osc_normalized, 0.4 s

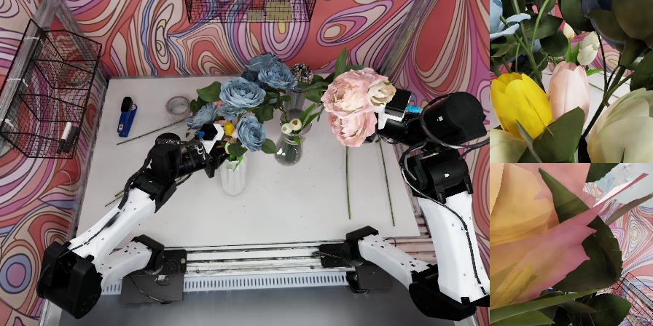R 168 -117 560, 33 93 18, 81 -38 45, 8. L 253 54 260, 44 -88 -19, -89 -46 4, 13. Camera -157 35 964, 46 -2 -89, -4 -100 0

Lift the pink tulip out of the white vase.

[-0.039, 0.001, 0.094, 0.004, 0.002, -0.003, 1.00, 0.000, 0.000, 0.000, 0.000, 0.000, 0.000, 0.70]
